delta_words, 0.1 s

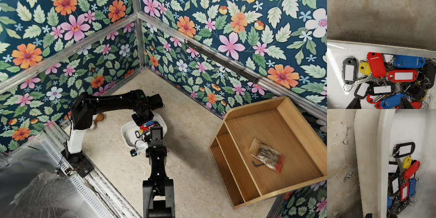R -72 946 425, -26 78 56, -34 -62 71, 20. L -110 918 526, -5 99 12, 84 -2 54, 37. Camera 1010, 0 83 56, 100 0 0

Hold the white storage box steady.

R close 5 L left 1 down 1 near 1 tipleft 1 open 1
